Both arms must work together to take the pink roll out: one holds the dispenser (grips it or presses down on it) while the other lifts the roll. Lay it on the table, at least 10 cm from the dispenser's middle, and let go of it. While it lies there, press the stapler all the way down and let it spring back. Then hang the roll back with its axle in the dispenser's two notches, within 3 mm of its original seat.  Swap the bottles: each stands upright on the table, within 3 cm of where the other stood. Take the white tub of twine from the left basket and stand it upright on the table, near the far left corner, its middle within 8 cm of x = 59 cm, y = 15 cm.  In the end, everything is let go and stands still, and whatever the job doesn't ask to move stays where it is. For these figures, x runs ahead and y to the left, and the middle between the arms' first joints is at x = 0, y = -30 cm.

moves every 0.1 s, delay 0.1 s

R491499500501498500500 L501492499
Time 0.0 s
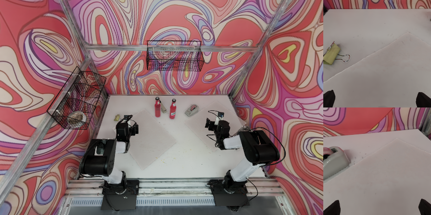C550 R599702386510536593599502489094 L445705376492548588600506506095

R481498500501497500500 L501483497499500500500
R459495500502493499500 L502461495498501499500
R442492499504490499500 L503439495499501498500
R432490500505489499500 L504426493498501498500
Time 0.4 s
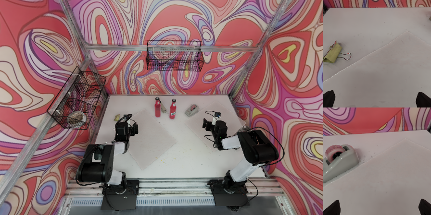C550 R587702386501536593600501498094 L445695375492548588600506506095

R429487502506490499500 L505431487494501498500
R429484505507492500493 L506442481488502498500
R429482506508493501493 L507448478485502498500
R430483506508494501494 L507447476485503497500
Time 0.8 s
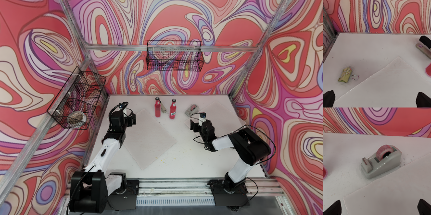C550 R557699385484531594599499517087 L446665374494548588600504505095

R430484507508495502500 L508444475487503497500
R430484507508496502500 L506444474487502497500
R429484507507496502500 L505445474488502498500
R429485507507496502495 L494458473486500500500
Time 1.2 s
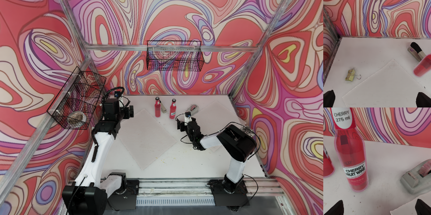C550 R535696386475525593597498526086 L447644370495551586600503504095

R429487508506497502495 L484473472483498502500
R432493508505498501500 L469491469480495505500
R434497507504499500500 L457498468480493508500
R450500506 L453501466480493510500
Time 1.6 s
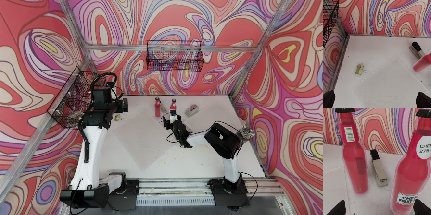C550 R509692388467517593594500533081 L438634364488561578599507510095

R465502505501501498500 L453499466481494511500
R485503503500502497500 L456496468483495511500
R496504503500503497500 L458495469484495511500
R500504502500503497500 L468496475486497509500
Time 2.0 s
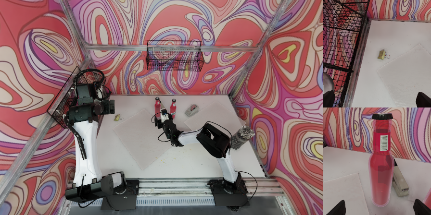C550 R501691389467516593594500534081 L421631355474572564596519518095

R500504501500502498500 L477497480489498507500
R499503501 L488499486492500505500
R499502501 L494500490495500503500
R498502500 L497499493497500502500
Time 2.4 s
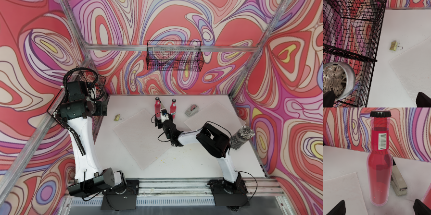C550 R501692389468516593594499533081 L417632352471575559596524517095

L497498495
L497497496
L497496497
L498496498
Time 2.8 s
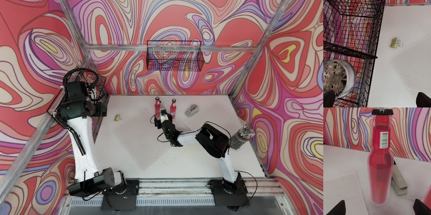C550 R500692389468517593595498532081 L417632351470576558595525516095

L498497498
hold
hold
hold
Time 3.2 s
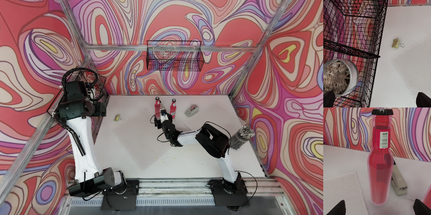C550 R500692389468517593595498532081 L416631351469576558595526517095

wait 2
R499501506 L495502502498501501500
R498501511501500500500 L490503503496502501500
R495504523503500501500 L477507505491503502500
R494506532505500501500 L469510507486505503500
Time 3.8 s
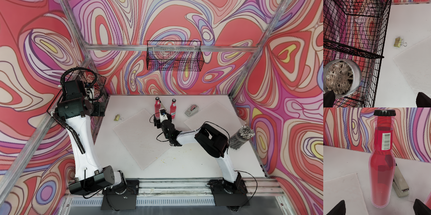C550 R498693391468516594595498532081 L412631351467577555594528517095

R494506540506500502500 L463513508482507503500
R494503542506499502500 L463516508480510503500
R492497536506498503500 L467519505480510502500
R490494530505498503500 L472521503481510501500
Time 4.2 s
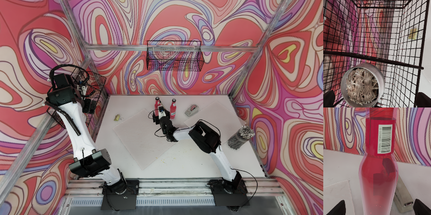C550 R497697404471512595596497529081 L397635355465584541593535508095

R491494521503497502500 L481524501484507500500
R493497516502497501500 L486527500486505500500
R497501510 L492529499489502499500
R499504507 L492529499491501499500
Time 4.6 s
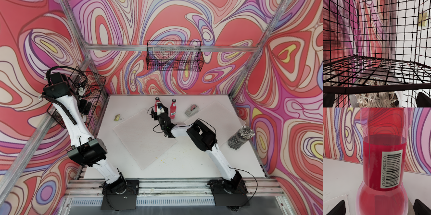C550 R494694410470507595595499530081 L391641356467589531593536498095

R501505504499498499494 L493528501494500499500
R501504503499498499494 L494523503497499499500
R500502503499498499488 L496517503
R501502503499499499488 L498512502500499499500
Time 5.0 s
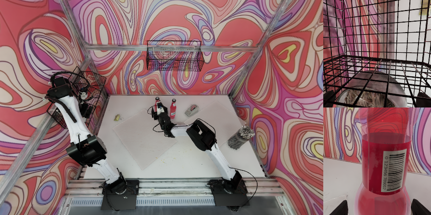C550 R494696410469508595595498531069 L389650356469592524594533496095

R501501503500499500488 L501507499
R501501502500499500488 L504503496501500498500
R500501500500499500488 L506502493501500497500
R499500499500500500488 L507503491501500496500
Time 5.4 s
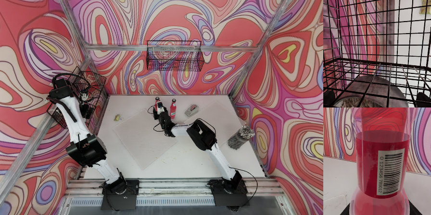C550 R494696411468509595595498532051 L389651356469592524594533496095

R499500499500500500488 L507503490500500495500
R500500499500500500488 L507503490500500495500
R500500500500501500488 L507503492500500496494
R500500499500501500494 L507502493500500497494
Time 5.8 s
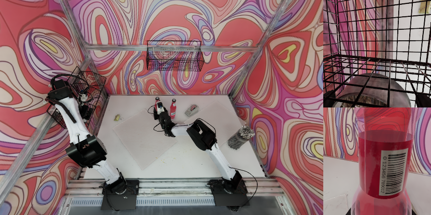C550 R494696411468509594595498532048 L389652355471592525595531497093

R500500500500501500494 L507502494500500497488
R501500501500501500494 L507502494500500497488
R502500501500501500504 L507502494500500497488
L507502494500500497494
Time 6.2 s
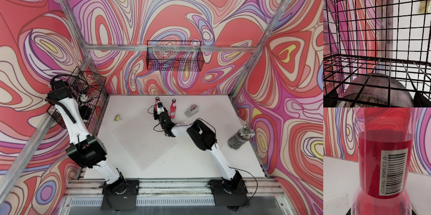C550 R494696411468509594595498532048 L389651355471592526595531497087

L506502494499500497494
L506503494498500497494
L505503494498500498504
R501491500 L505503495
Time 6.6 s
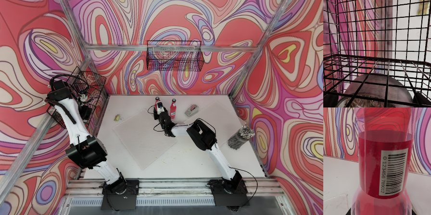C550 R494696411468509594595498532048 L390651355471592527595531497087

R501483500 L504503495
R501473500 L503502495497499498500
R502462500 L503503495497499498500
R502455500 L502502495497499499500
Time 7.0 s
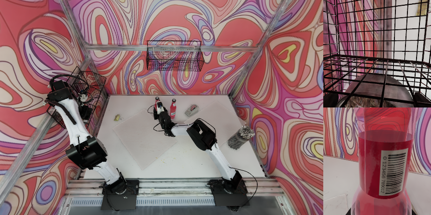C550 R494696411468511594595497532048 L390651355471592527595531497087

R502447500 L502502495497499499500
R501448500504500504500 L502502495497499499500
R501448500505500505500 L503502496
R501448500507500507500 L502502496
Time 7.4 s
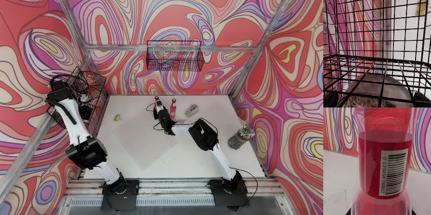C550 R494696411469517594594494532048 L391651355472592528595530497087

R500448500507500507500 L502502496
R500448500508500508500 L501503496
R500448500508500508500 L500503496
R500449501508500508500 L500503497
